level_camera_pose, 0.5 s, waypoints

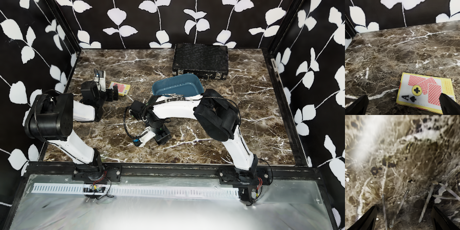R -77 828 362, 1 100 -1, -55 2 83, 69. L -342 761 606, -1 40 92, 99 12 -4, 95. Camera 842, -2 87 50, 100 2 0
R481707340501600499445502583069 L415690402499540592599512496095

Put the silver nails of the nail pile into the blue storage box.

R481707340502600499444502583000
